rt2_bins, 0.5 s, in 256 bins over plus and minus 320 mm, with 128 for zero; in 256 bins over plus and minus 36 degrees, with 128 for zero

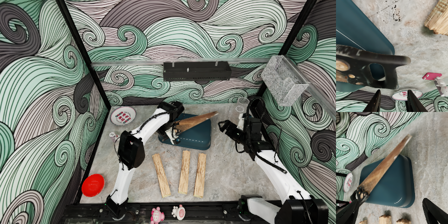R 353 -252 211, 80 27 -54, -16 -77 -62, 93. L 385 91 140, 22 23 -95, -63 77 4, 39. Camera -141 35 897, 67 3 -74, 1 -100 -3

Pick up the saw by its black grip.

0 128 128 128 128 128 128 0 128 128 128 127 128 128 148
